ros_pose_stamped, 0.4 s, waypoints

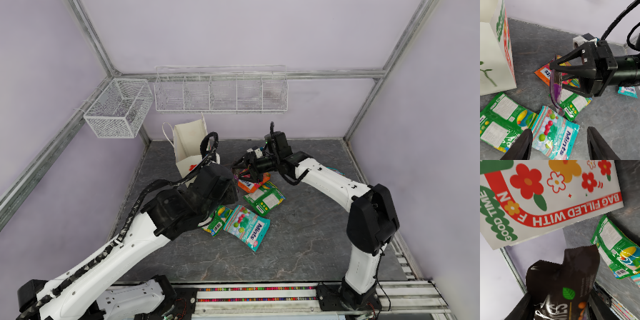R 374 64 213, 4 91 -41, -23 -39 -89, 51. L 269 96 289, 73 -27 -63, -7 -95 32, 54. Camera -47 58 792, 64 -1 -77, -2 -100 0
right_pose: {position: {x: 0.3741, y: 0.0645, z: 0.2130}, orientation: {x: -0.832, y: 0.107, z: 0.046, w: 0.543}}
right_gripper: {position: 0.0505}
left_pose: {position: {x: 0.2695, y: 0.0962, z: 0.2892}, orientation: {x: 0.903, y: 0.034, z: 0.396, w: 0.162}}
left_gripper: {position: 0.0543}

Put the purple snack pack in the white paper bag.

right_pose: {position: {x: 0.3747, y: 0.0650, z: 0.2395}, orientation: {x: -0.817, y: 0.079, z: 0.013, w: 0.571}}
right_gripper: {position: 0.0473}
left_pose: {position: {x: 0.2697, y: 0.0964, z: 0.2893}, orientation: {x: 0.904, y: 0.034, z: 0.396, w: 0.161}}
left_gripper: {position: 0.0555}
